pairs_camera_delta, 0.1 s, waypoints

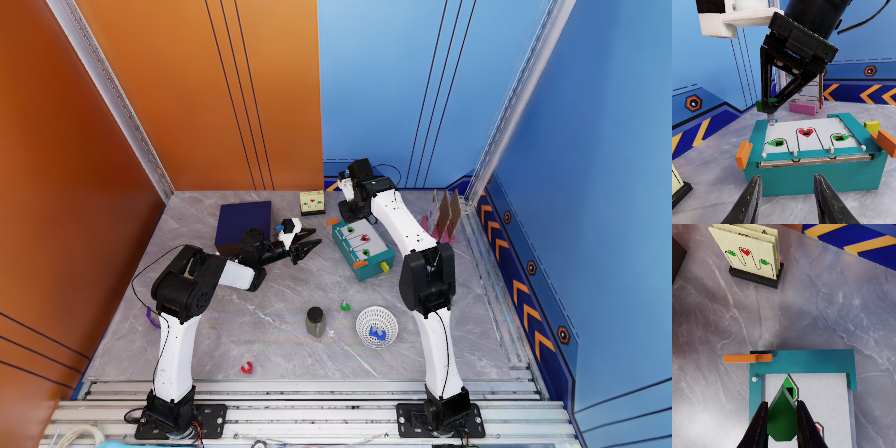R 43 -30 981, -24 20 95, 90 -32 29, 19. L -65 38 949, 91 -33 26, 42 74 -52, 37. Camera 879, 0 -65 -76

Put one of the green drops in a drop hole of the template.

R: position x=+6 y=+10 z=+11 rotation rx=-0.6 ry=+1.0 rz=-0.6 grip=-12 | L: position x=+0 y=-1 z=-1 rotation rx=+0.0 ry=-0.1 rz=-0.1 grip=+1
